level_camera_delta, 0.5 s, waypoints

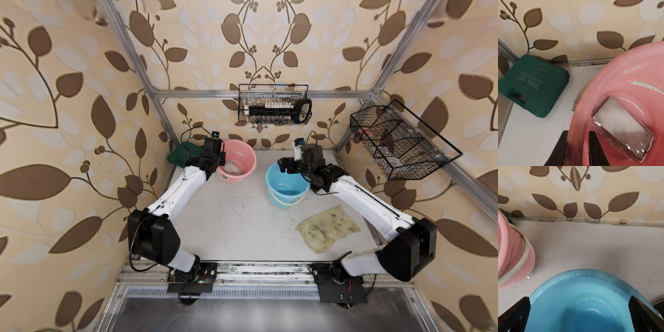R 188 548 472, -28 57 77, 96 17 22, 93. L -167 547 517, -13 59 79, 98 17 3, 18. Camera 798, 0 78 63, 100 0 0

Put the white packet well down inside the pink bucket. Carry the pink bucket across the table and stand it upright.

R655538548491563516501 L521538612484487478482
